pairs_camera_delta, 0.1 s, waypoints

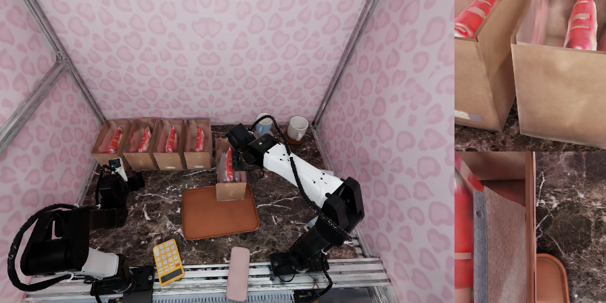R 63 46 827, -6 19 98, 100 -2 6, 4. L -411 87 899, -19 -51 84, 98 -17 13, 94. Camera 881, 1 -61 -79

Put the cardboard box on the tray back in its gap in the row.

R: position x=-8 y=-63 z=+54 rotation rx=-0.2 ry=+0.2 rz=+0.4 grip=-1 | L: position x=+0 y=+0 z=+0 rotation rx=+0.0 ry=+0.0 rz=+0.0 grip=+1
